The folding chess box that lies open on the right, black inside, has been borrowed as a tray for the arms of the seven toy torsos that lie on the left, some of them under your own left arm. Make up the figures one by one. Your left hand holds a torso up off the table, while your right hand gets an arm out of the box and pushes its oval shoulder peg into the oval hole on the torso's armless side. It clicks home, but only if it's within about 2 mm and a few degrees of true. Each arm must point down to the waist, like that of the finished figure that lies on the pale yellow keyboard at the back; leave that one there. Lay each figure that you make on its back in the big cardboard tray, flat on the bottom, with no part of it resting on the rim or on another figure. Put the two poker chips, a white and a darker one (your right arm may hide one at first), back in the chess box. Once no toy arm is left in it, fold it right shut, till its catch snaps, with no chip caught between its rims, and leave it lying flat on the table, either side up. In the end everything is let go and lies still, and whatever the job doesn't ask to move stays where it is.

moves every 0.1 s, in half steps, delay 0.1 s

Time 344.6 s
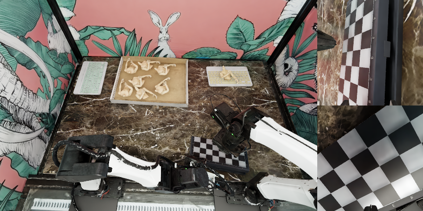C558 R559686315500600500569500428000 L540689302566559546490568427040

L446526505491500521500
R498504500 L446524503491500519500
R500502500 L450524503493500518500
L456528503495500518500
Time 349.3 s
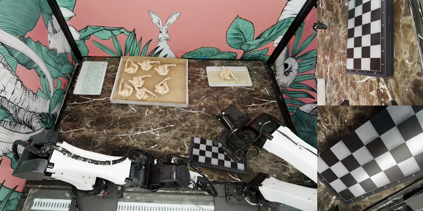C558 R557677314490599513567516428059 L521675298562566541484562423040

R504484496 L490492503502494506500
R500488496 L492498503502496506500
R498488498 L496494502
R496488498 L498494502
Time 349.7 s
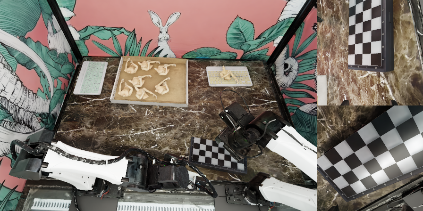C558 R557676314490599513568516429059 L519674298561568542484562423040

R496488500 L500492500
R496488502 L502494500
R498492502
hold
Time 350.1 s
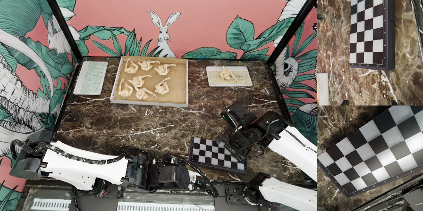C558 R557674313488598513569518430059 L519673298560568543484562423040

hold
hold
hold
hold
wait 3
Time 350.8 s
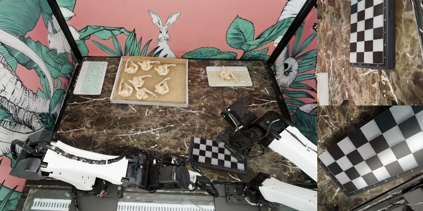C558 R557674313488598513569518430059 L519673299559568543484562423040

hold
hold
hold
hold
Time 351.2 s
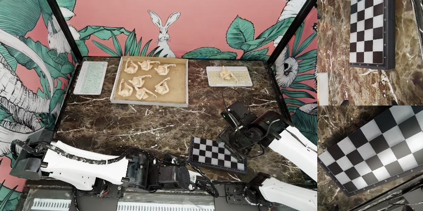C558 R557674313488598513569518430059 L519673299559568543484562423040

hold
hold
hold
hold
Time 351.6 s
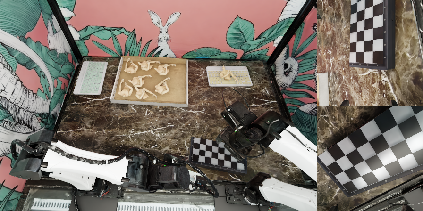C558 R557674313488598513569518430059 L519673299559568543484562423040

done
